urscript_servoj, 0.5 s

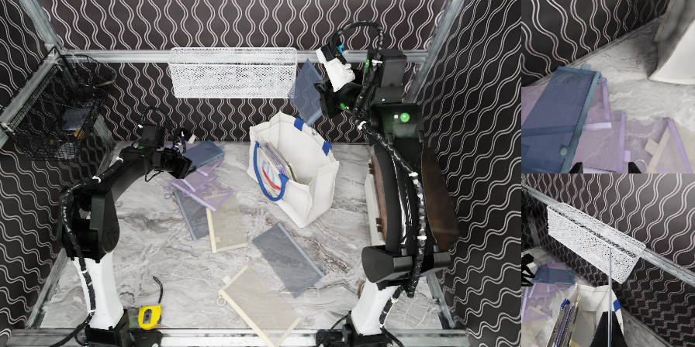R joints 6 103 138 -52 -22 -21, 457 -193 487, 84 47 -29, 53 -82 22, 2. L joints -6 119 95 -30 21 25, 523 188 122, 51 -41 -75, -61 -79 1, 43. Camera -129 -55 885, 63 0 -78, 0 -100 0
servoj([0.1115, 1.8023, 2.4029, -0.9151, -0.3821, -0.3606]) # right
rq_move(249) # right
servoj([-0.1099, 2.0720, 1.6609, -0.5232, 0.3683, 0.4284]) # left
rq_move(138) # left

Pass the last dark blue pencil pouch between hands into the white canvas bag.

servoj([0.1137, 1.8052, 2.3949, -0.9525, -0.3977, -0.3576]) # right
rq_move(255) # right
servoj([-0.0623, 2.2793, 1.9503, -0.7057, 0.3747, 0.5009]) # left
rq_move(139) # left
